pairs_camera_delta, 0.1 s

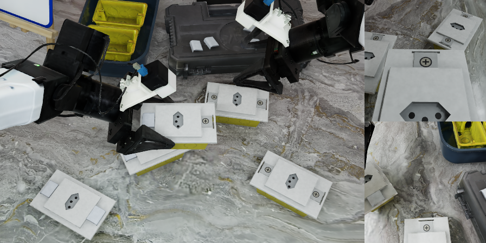R 107 -104 744, -80 19 56, 21 -80 57, 83. L -26 1 717, 86 28 44, 0 84 -54, 77. Camera 746, 1 -54 -84

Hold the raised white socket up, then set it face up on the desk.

R: position x=-20 y=+33 z=-36 rotation rx=+1.7 ry=-4.9 rz=-3.7 grip=+3 | L: position x=+0 y=+0 z=+0 rotation rx=-0.1 ry=+0.0 rz=+0.0 grip=-41
